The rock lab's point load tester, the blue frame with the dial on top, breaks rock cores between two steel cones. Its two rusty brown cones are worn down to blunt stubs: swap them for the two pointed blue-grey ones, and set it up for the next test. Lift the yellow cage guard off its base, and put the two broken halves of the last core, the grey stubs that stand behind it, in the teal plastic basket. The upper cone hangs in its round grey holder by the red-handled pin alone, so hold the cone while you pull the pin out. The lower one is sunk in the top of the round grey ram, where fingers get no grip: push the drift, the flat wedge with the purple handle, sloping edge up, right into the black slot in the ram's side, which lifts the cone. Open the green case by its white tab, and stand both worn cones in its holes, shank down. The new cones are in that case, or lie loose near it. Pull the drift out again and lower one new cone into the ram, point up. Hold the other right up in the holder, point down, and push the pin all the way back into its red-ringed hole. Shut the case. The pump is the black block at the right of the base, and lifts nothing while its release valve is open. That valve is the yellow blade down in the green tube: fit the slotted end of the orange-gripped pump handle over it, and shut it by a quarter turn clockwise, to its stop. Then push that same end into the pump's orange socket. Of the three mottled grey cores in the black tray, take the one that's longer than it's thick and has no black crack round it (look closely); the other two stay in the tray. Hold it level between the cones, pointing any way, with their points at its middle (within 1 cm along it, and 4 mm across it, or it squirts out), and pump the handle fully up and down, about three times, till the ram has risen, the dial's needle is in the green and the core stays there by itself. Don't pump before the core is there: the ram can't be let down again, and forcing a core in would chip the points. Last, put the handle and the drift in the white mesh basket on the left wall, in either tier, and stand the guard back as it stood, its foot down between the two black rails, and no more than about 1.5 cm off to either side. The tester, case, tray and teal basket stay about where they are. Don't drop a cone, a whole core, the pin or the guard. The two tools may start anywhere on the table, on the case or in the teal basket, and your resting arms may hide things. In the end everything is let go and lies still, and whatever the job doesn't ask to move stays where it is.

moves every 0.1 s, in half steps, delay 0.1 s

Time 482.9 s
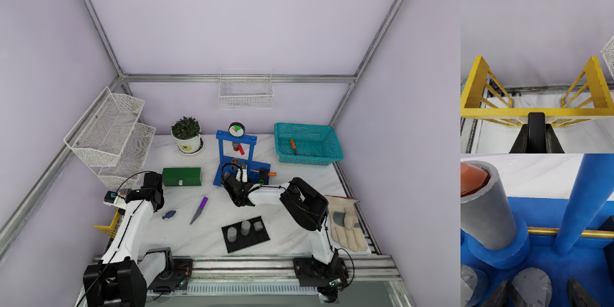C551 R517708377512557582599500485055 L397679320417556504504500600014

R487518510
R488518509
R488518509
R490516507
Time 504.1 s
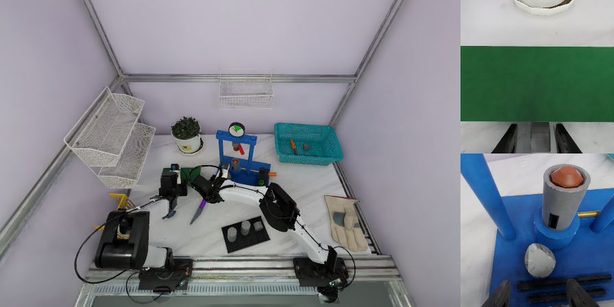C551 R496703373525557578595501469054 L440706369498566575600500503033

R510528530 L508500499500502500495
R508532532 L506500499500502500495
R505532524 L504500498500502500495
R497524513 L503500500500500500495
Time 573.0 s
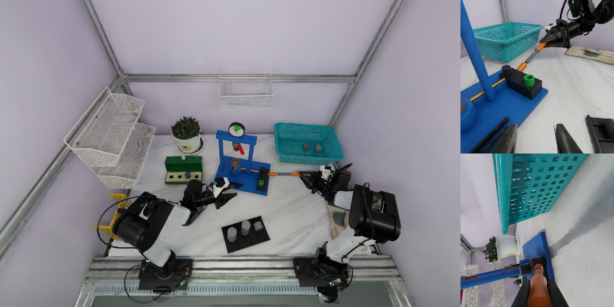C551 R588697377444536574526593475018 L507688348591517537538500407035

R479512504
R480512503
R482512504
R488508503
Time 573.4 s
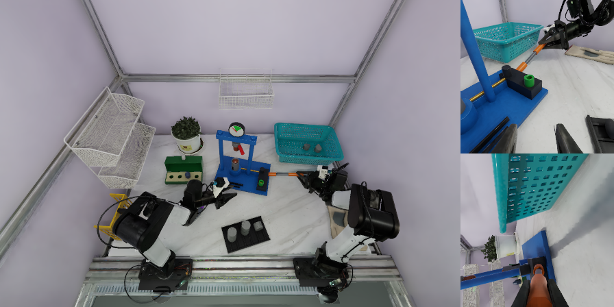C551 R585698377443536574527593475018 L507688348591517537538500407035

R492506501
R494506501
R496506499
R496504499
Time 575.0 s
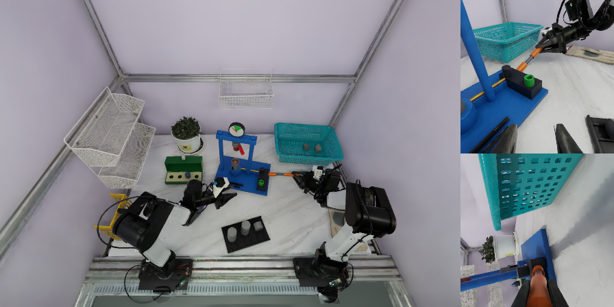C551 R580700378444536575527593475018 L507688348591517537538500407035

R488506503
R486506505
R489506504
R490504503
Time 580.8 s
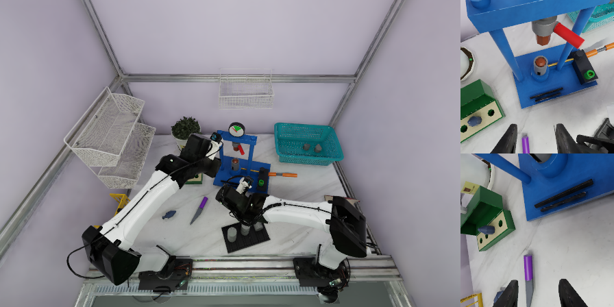C551 R496687341470571563574559469040 L488652361535571561586500450035

R474516491495508474500
R476520492495508471500
R453522492496506469500
R476522489496504472500
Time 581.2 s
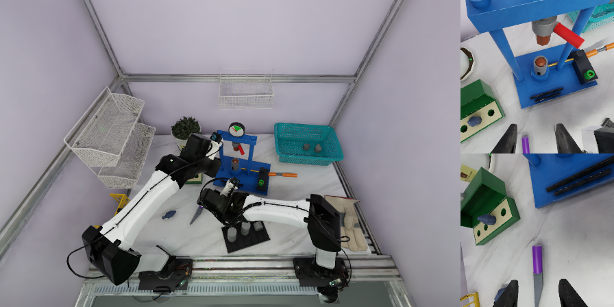C551 R484688339475574562578553468040 L488652361535571561586500450035

R484532491496506469500
R486534495496506466500
R476536499496506466500
R484538495497504468500
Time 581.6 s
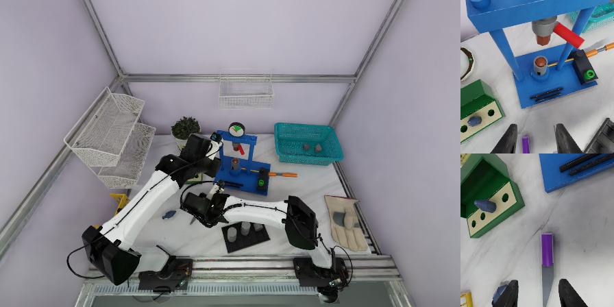C551 R473692338480577560582547467040 L488652361535571561586500450035

R507540498496504469500
R520536503498504470500
R524532508498504473500
R523528510498504476500
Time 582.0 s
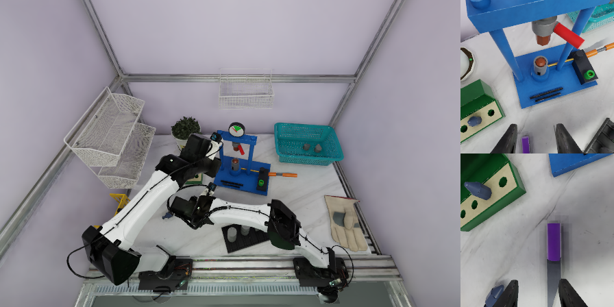C551 R467698337485580559585540467040 L488652361535571561586500450035

R523526510499504479500
R524522508500504480500
R523520510500504480500
R521520509501504483500
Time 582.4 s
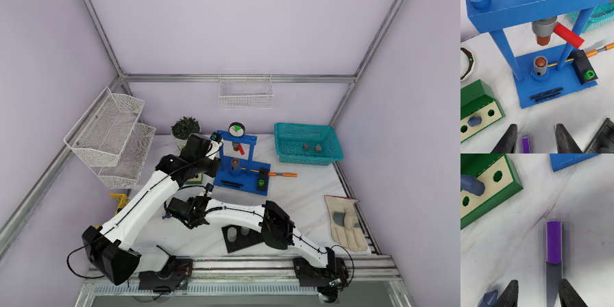C551 R466701337489581558587536466040 L488652361535571561586500450035

R521520509501504483500
R525516507501504483500
R527510508501504483500
R528506506502504484500
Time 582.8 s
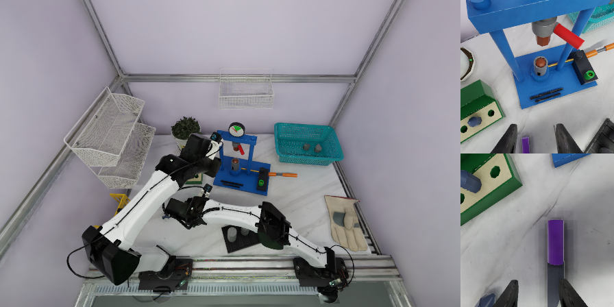C551 R464703337490581558587535466040 L488652361535571561586500450035

R529504505501504486500
R531506506501504486500
R529506505501504486500
R526506505501502486500
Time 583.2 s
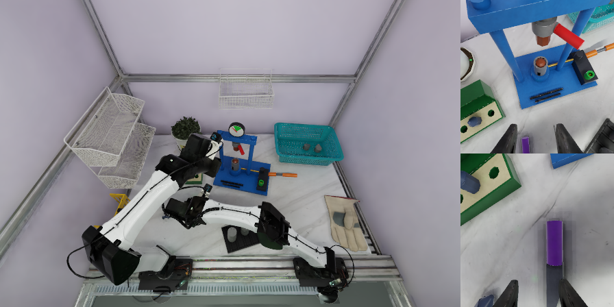C551 R465703337491581558588534466040 L488652361535571561586500450035

R519504505500502490500
R514502505500502493500
R508500503
R502500504
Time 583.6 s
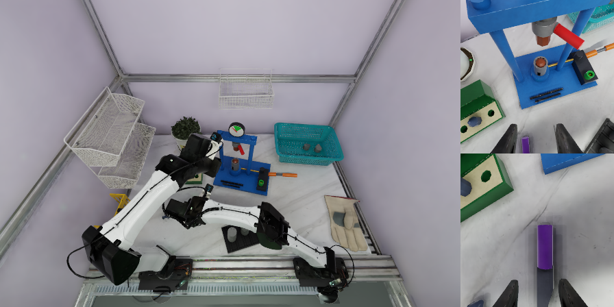C551 R467704337496581558589529465040 L488652361535571561586500450035

hold
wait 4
R500510510
R501522518
R502534524
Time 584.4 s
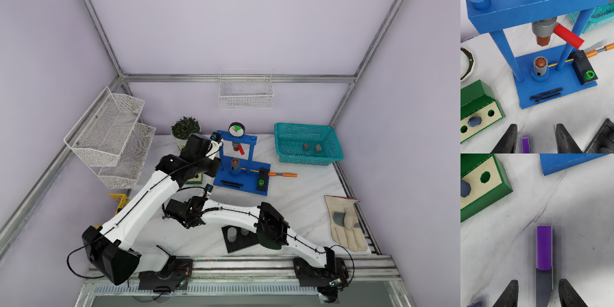C551 R468704338496581558589529465040 L488652361535571561586500450035

R503542525500502500500
R503542520
R497536513
R498530509
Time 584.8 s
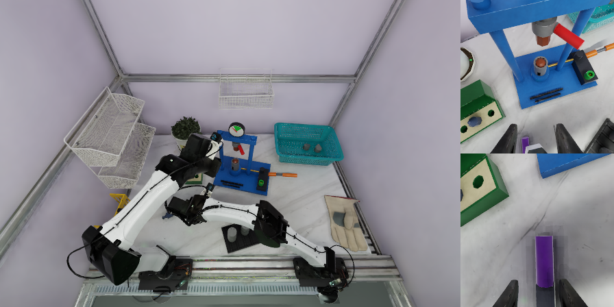C551 R468708341497581559588530463040 L488652361535571561586500450035

R498528509
R500528510
R501530511
R503532510
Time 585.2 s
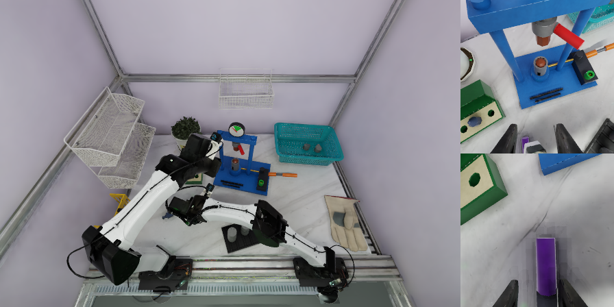C551 R468710342497581559588531463040 L488652361535571561586500450035

R502526507
R502520504
R502516501
R502514501
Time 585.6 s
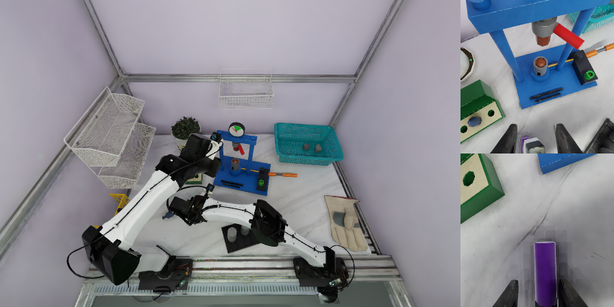C551 R468712343497581559588530463040 L488652361535571561586500450035

R503514500
R503512500
R504512501
R502506501
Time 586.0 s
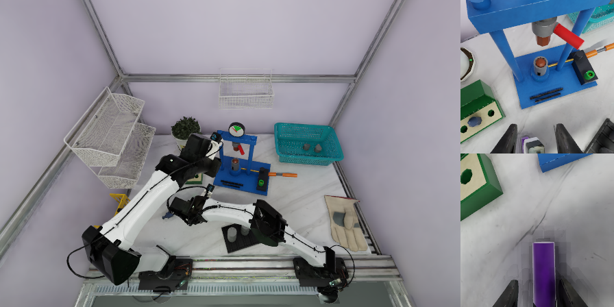C551 R468713344497581559588530464040 L488652361535571561586500450035

hold
hold
R497498498
R498498496
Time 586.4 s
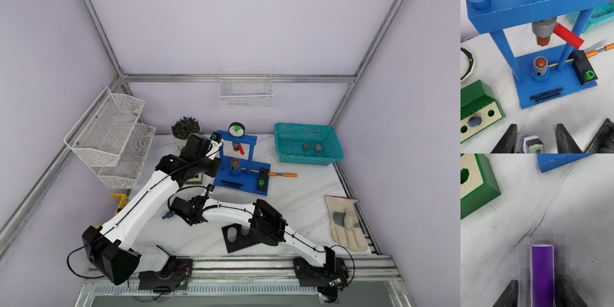C551 R468714344497581559589529464040 L488652361535571561586500450035

R498498496
hold
hold
hold
R500498500500500500460
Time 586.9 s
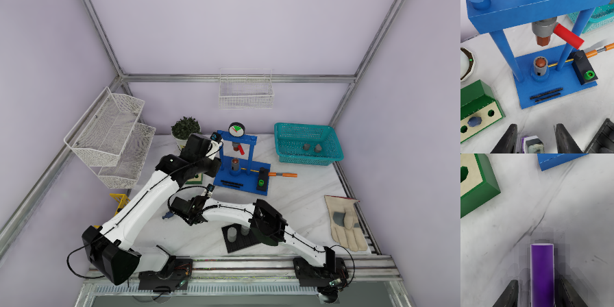C551 R468714344497581559589529464040 L488652361535571561586500450035

R500498500500500500460
R500498500500500500480
R500496500500500500480
R500496500500500500480
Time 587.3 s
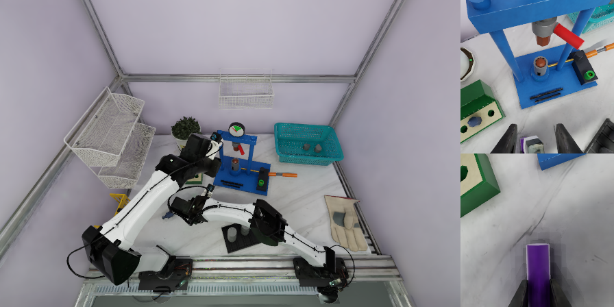C551 R468714344497581558589529464021 L488652361535571561586500450035

hold
hold
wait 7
R498498503
R496498502
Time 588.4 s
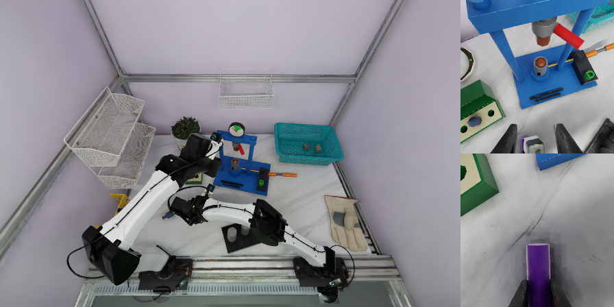C551 R468714344497581558589528464021 L488652361535571561586500450035

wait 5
R501472498501500506490
R500442497503500510490
R500420497503500512490
R510398493504500511490
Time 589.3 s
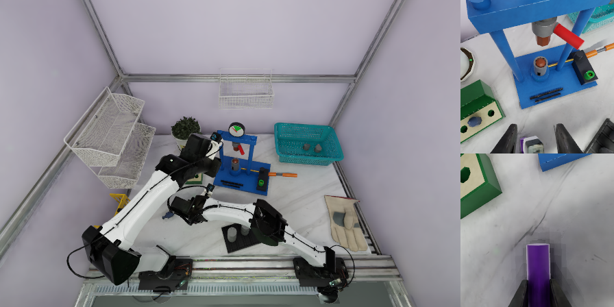C551 R468714344497581558589529464021 L488652361535571561586500450035

R521382489503500510490
R526396489509492502490
R526416492516482492490
R524442495525472484490
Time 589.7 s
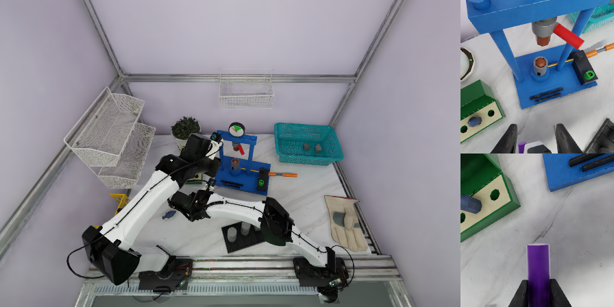C551 R469700343492580560588534466021 L488652361535571561586500450035

R517454501530464480490
R506452505536460482490
R500440510539458485490
R493430515541458489490
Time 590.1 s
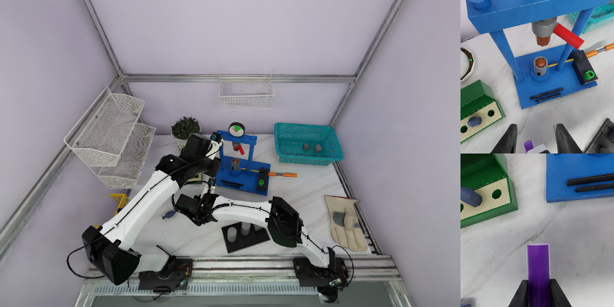C551 R474699342492575565596523485021 L488652361535571561586500450035

R491426516543458490490
R491428518543458490490
R494430518544458488490
R493430520544458488490
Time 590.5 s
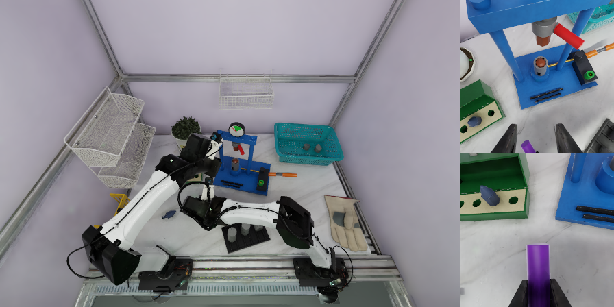C551 R476695344484566573599513509021 L488652361535571561586500450035

R493428520544458491490
R491426521544458491490
R491424521543458493490
R492424524543460493490
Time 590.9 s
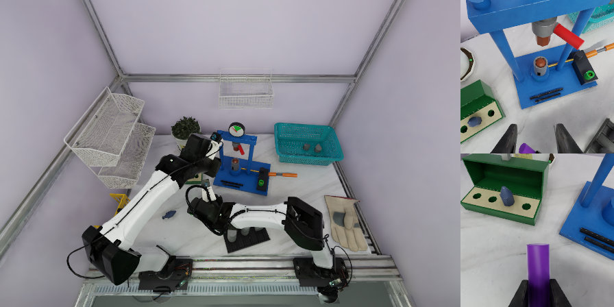C551 R477692344474557578595499533021 L488652361535571561586500450035

R493424525542460494490
R490426523542458494490
R488428519542456494490
R488426516541454496490
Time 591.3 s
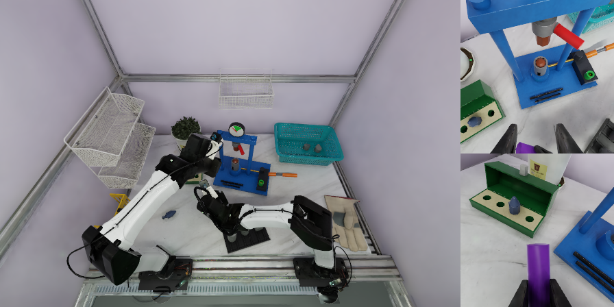C551 R478689348464548580585482549021 L488652361535571561586500450035

R489426514541452496490
R489424511541452496490
R487422510541452496490
R487424507542452494490
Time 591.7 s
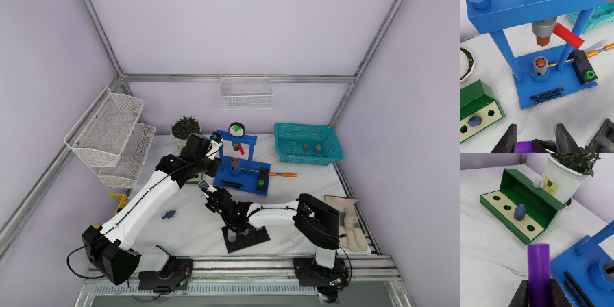C551 R479687351452541578571465562021 L488652361535571561586500450035

R489426504542452494490
R492428504542450494490
R492430501542450494490
R492430501542450494490
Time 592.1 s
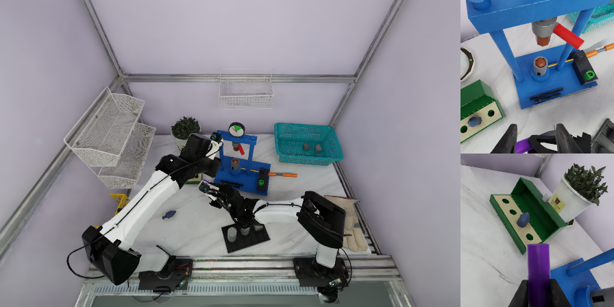C551 R479684353440536571552449569021 L488652361535571561586500450035

R492430497542450494490
R492432494543450493490 L481498485496508489500
R493434492542448492490 L462496471489516479500
R493438490540450493490 L446518461481522475505
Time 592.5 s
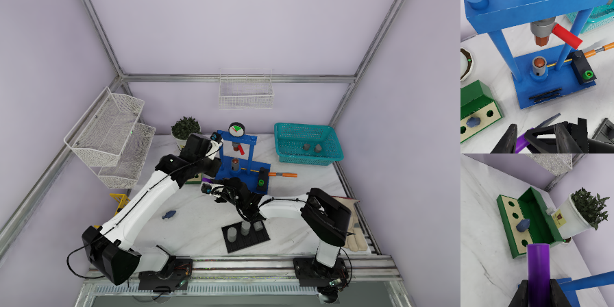C551 R480681356430533563531435569021 L487652361538570560586498449035

R494440488540452493490 L444540452475526476505
R493444487532460497490 L468552450475530481500
R492444484532462497490 L478570453468532483500
R493442487531462499490 L479576459466530482500
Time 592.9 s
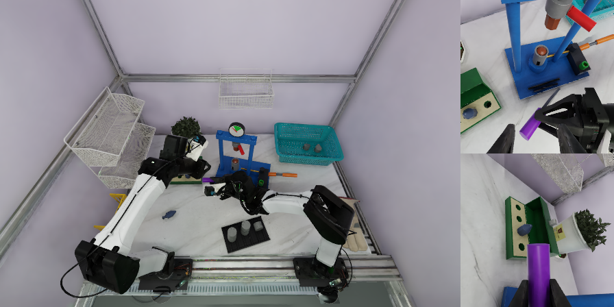C551 R480680357421532553512424564021 L477656358548571552582484445040

R493438490531464499490 L477580465467528484500
R493436492531464499490 L476580462463528482500
R494436491531464499490 L480564457465530480500
R494440488528466499490 L483548457469528478500
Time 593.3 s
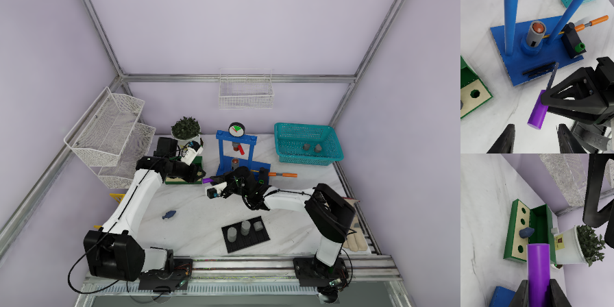C551 R480679357417533544497418557021 L471666357557574536575471441040

R495444486524472501490 L493532457476524482500
R494458488520476500490 L504514462485518483500
R494468488516478499490 L507500468490514487500
R493472492514480501490 L505500474491510488500
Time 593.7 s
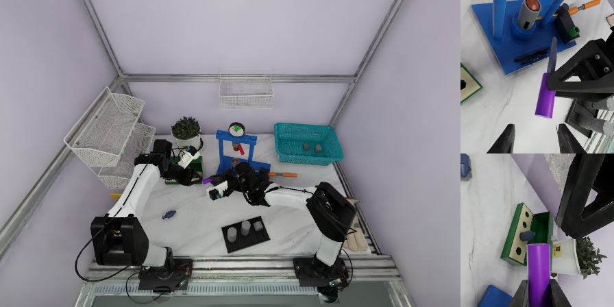C551 R480679357414535537487414550021 L469672354564573524568461438040

R494478495512480501490 L503502477492506491500
R494486495510482500490 L502500481492504491500
R494494495508482499490 L502500481490504493500
R492502494507484498490 L502502481490504493500
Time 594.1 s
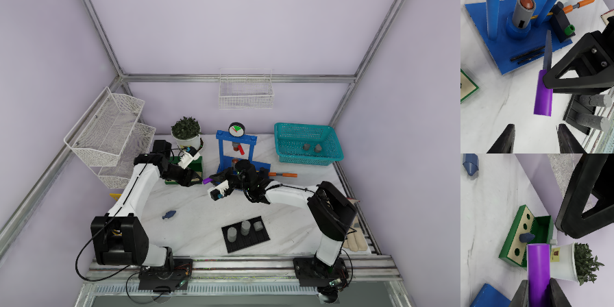C551 R480678357413536533481413545021 L469672353565572522566460437040

R494504495506484499490 L501502483490502493500
R494498495504488501490 L503500487492502494500
R494490495505490504490 L503498490495502496500
R492484497504492505490 L502500494
